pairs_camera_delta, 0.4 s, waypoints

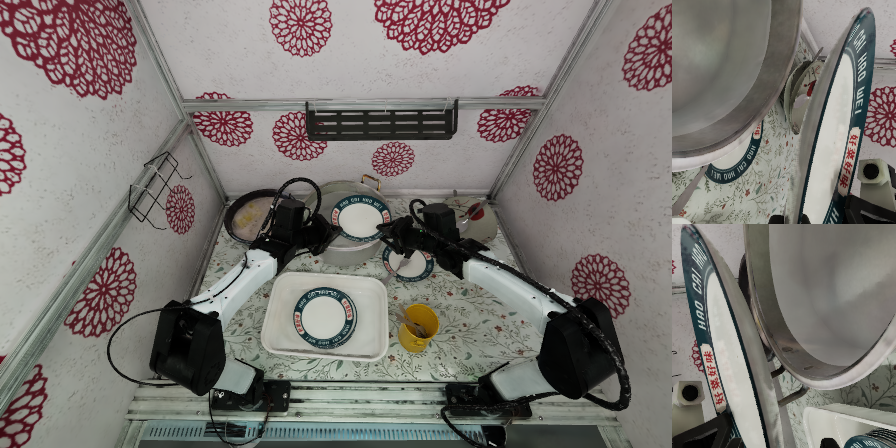R 135 24 794, -68 -13 72, 37 79 50, 33. L 5 18 796, 72 -14 68, 37 -75 -55, 4. Camera 857, -2 -64 -76

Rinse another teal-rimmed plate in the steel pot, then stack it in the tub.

R: position x=+25 y=+13 z=-16 rotation rx=-2.4 ry=+0.8 rz=-1.5 grip=+1 | L: position x=+1 y=-5 z=-5 rotation rx=+1.5 ry=+0.6 rz=+0.0 grip=-4
